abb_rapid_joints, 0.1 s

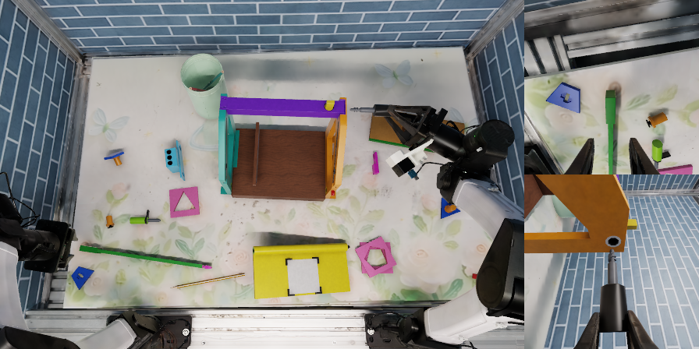R joints -12 111 57 53 -70 -90, 464 -249 208, 54 84 -1, 1 1 100, 23. L joints 42 88 60 -61 0 -40, 194 479 92, 1 2 -100, 99 -15 1, 33. Camera 154 18 868, 26 2 -97, -1 -100 -2
T_ROB_R: MoveAbsJ [-12.3,111.4,57.3,53.4,-70.4,-90.3], vmax, fine, tool0;
T_ROB_R: g_MoveTo 23.2;
T_ROB_L: MoveAbsJ [41.8,87.5,60.4,-61.4,-0.4,-40.2], vmax, fine, tool0;
T_ROB_L: g_MoveTo 32.6;

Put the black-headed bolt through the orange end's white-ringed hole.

T_ROB_R: MoveAbsJ [-11.3,110.4,56.3,53.4,-69.5,-90.3], vmax, fine, tool0;
T_ROB_R: g_MoveTo 0.0;
T_ROB_L: g_MoveTo 31.9;
